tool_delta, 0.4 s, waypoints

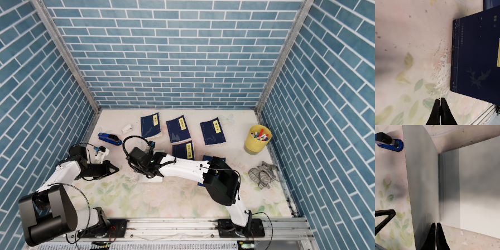R -208 772 382, -39 81 43, 90 43 1, 3. L -348 804 373, 54 76 36, 80 -59 5, 0. Camera 887, 1 77 64, 100 -1 0

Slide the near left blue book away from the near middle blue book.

R456445503503497502497 L517462480494497514500
